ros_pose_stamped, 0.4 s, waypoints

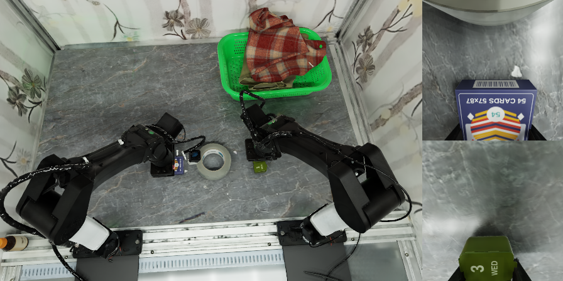R 250 -174 28, 8 -1 -100, 1 -100 1, 41. L 233 125 21, 0 -8 -100, -100 1 0, 59. Camera -13 -8 865, 36 -1 -93, -6 -100 -1
right_pose: {position: {x: 0.2497, y: -0.1744, z: 0.0276}, orientation: {x: 0.999, y: 0.007, z: 0.039, w: 0.003}}
right_gripper: {position: 0.0409}
left_pose: {position: {x: 0.2328, y: 0.1254, z: 0.0214}, orientation: {x: 0.704, y: -0.709, z: 0.031, w: 0.028}}
left_gripper: {position: 0.0586}

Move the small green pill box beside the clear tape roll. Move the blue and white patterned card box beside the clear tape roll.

right_pose: {position: {x: 0.2461, y: -0.1744, z: 0.0218}, orientation: {x: 0.999, y: 0.003, z: 0.039, w: 0.001}}
right_gripper: {position: 0.0637}
left_pose: {position: {x: 0.2328, y: 0.1254, z: 0.0214}, orientation: {x: 0.708, y: -0.705, z: 0.029, w: 0.027}}
left_gripper: {position: 0.0172}
